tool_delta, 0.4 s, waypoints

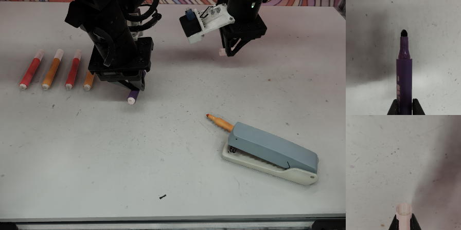R 131 339 528, -4 98 17, -24 -17 96, 14. L -59 356 425, 21 95 24, 98 -19 -12, 14. Camera 411, 2 71 70, 100 -3 0

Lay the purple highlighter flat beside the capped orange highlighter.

R540527483456509475486 L518507473465493538486
